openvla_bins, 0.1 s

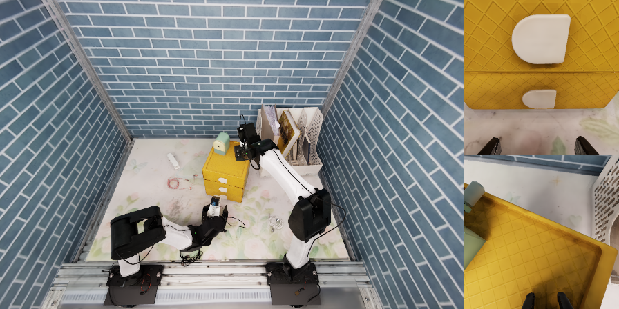R 49 -9 861, -16 2 99, 98 -13 16, 18. L -60 241 881, 24 -44 86, 96 21 -16, 58. Camera 891, 2 -64 -77

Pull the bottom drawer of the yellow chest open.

128 128 128 128 128 128 47 130 127 134 128 127 127 165
